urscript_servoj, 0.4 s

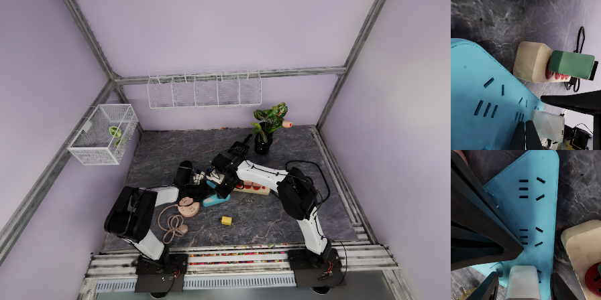R joints 48 122 95 -50 -12 -4, 283 57 52, -1 30 -95, 79 -58 -19, 51. L joints -15 95 38 2 45 -42, 290 98 47, 19 -79 -58, 12 -56 82, 0. Camera -111 26 876, 62 1 -78, -3 -100 -3
servoj([0.8311, 2.1275, 1.6540, -0.8772, -0.2109, -0.0754]) # right
rq_move(114) # right
servoj([-0.2605, 1.6650, 0.6555, 0.0361, 0.7902, -0.7364]) # left
rq_move(255) # left

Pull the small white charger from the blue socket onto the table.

servoj([0.8312, 2.1275, 1.6528, -0.8775, -0.2123, -0.0752]) # right
rq_move(230) # right
servoj([-0.2596, 1.6854, 0.6389, -0.0312, 0.7232, -0.7419]) # left
